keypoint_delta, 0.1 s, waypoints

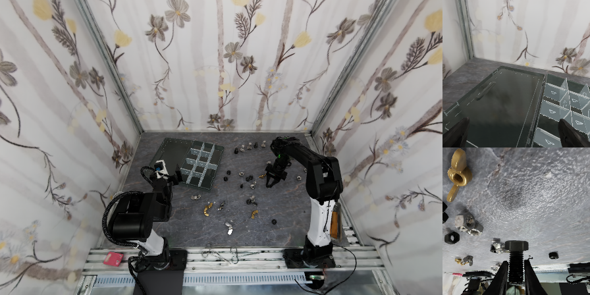R 259 834 448, -26 90 -34, 85 5 -52, 15. L -250 775 499, -11 16 98, 98 -12 13, 93. Camera 907, 1 77 63, 100 -2 0

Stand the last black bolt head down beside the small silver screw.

R518519475490476459462472472 L500500500
